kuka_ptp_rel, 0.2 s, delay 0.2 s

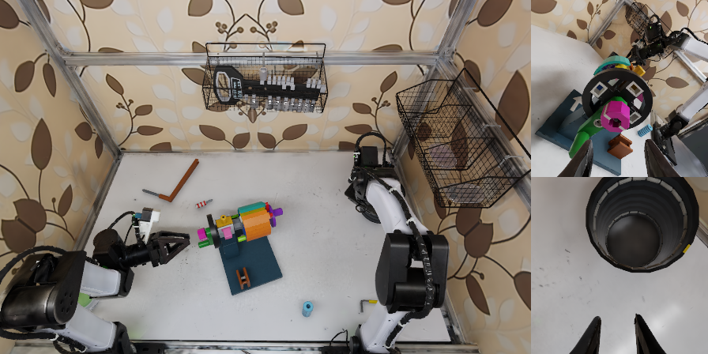R joints -2 100 80 -47 14 38, 404 -358 143, 36 -26 -89, -66 -75 -6, 30. L joints 5 91 13 72 75 -37, 265 165 155, 35 -94 -3, -68 -27 68, 44. Camera -112 -78 901, 63 3 -78, 2 -100 -2

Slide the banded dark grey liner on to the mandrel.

R: PTP_REL {A1 -0.46, A2 1.30, A3 0.80, A4 -0.05, A5 3.26, A6 3.18}
R: GRIP(28.8)
L: GRIP(43.3)
